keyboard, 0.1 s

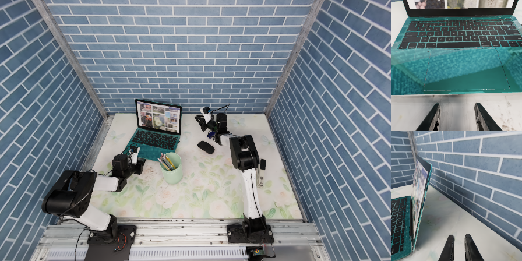R 14 756 733, -77 8 64, 64 -2 77, 14. L -311 850 484, 20 56 80, 97 0 -24, 42. Camera 886, 0 77 64, 100 -1 0

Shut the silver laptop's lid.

R> a6 w7 i1 q1 x8 L> x1
